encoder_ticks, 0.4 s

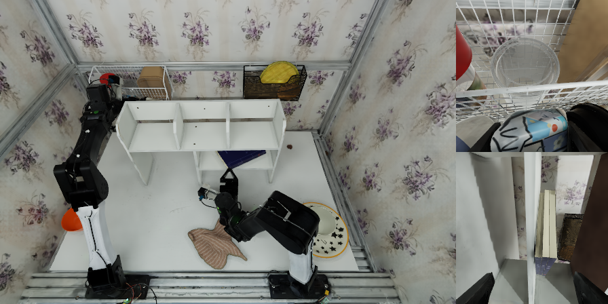R joints 50 108 37 60 53 -82, 358 -71 126, 99 -4 -10, 10 1 100, 80. L joints 9 131 129 -21 16 4, 652 358 286, 92 -13 -36, -13 -99 4, 63. Camera -138 -65 864, 65 0 -76, 0 -100 0
2622,3279,2464,2735,2648,1111,80,2146,3535,3518,1810,2230,2090,63

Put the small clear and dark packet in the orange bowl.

2622,3279,2464,2735,2648,1111,80,2147,3533,3512,1828,2232,2087,62
